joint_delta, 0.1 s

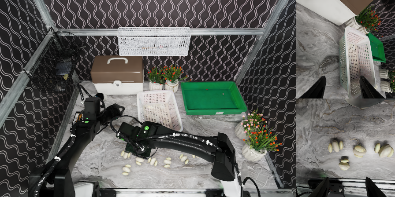R joints 69 117 107 -65 3 83, 170 114 138, 14 22 -97, -23 -94 -25, 60. L joints -4 72 47 -12 25 -36, 362 208 185, 69 -47 -55, 3 -74 67, 58. Camera -124 56 884, 63 0 -78, 0 -100 0

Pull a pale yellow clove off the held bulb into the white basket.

R556704777306496598499 L515588510796522424501
